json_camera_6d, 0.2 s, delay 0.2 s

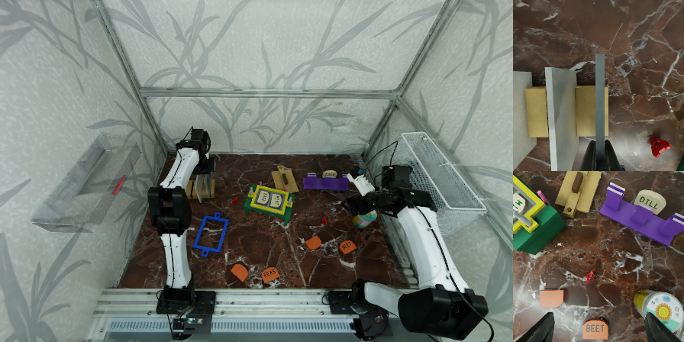R 351 108 765, -25 13 96, 90 -34 28, 76. L -228 2 953, -3 34 94, 100 -3 4, 6. Camera 886, 1 -64 -77
{"right": {"position": [0.351, 0.108, 0.765], "rotation": [-0.360, -0.932, 0.032, 0.898, -0.337, 0.282], "gripper": 0.076}, "left": {"position": [-0.228, 0.002, 0.953], "rotation": [-0.044, -0.941, 0.336, 0.999, -0.033, 0.039], "gripper": 0.006}}

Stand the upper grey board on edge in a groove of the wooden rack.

{"right": {"position": [0.351, 0.108, 0.765], "rotation": [-0.362, -0.932, 0.032, 0.897, -0.339, 0.283], "gripper": 0.076}, "left": {"position": [-0.230, 0.005, 0.952], "rotation": [-0.051, -0.938, 0.343, 0.998, -0.038, 0.044], "gripper": 0.000}}
